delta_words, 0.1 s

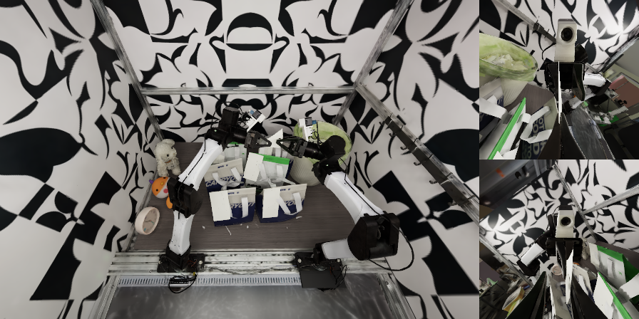R 161 466 468, -96 -12 24, 13 57 81, 31. L 121 488 477, 96 10 -26, -16 -58 -80, 0. Camera 893, 1 78 63, 100 -1 0

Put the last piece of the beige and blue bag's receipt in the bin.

R left 1 down 3 away 16 tipnear 1 cw 2 close 31 L right 1 down 1 close 1
